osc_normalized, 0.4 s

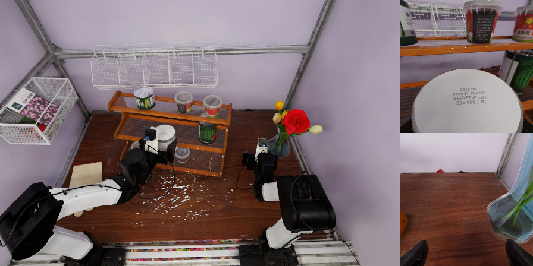R 383 -331 105, 93 -16 -34, -15 -99 7, 92. L 363 61 241, 92 -40 -7, -40 -92 1, 82. Camera -143 -65 871, 65 -1 -76, -2 -100 0

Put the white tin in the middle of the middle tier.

[0.000, 0.000, 0.000, 0.000, 0.000, 0.000, -1.00, 0.000, 0.000, 0.000, 0.000, 0.000, 0.000, -0.67]
